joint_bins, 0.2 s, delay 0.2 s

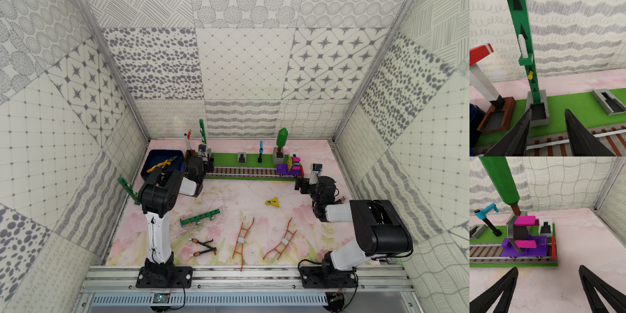R joints 1 89 23 43 -1 2, 394 -297 96, 92 2 -39, 0 -100 -5, 92. L joints -15 120 54 53 -6 1, 527 185 100, 96 -15 -23, -15 -99 -1, 50. Camera -135 44 878, 64 0 -76, 0 -100 0

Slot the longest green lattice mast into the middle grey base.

128 128 128 128 128 128 255 127 133 133 129 126 128 139
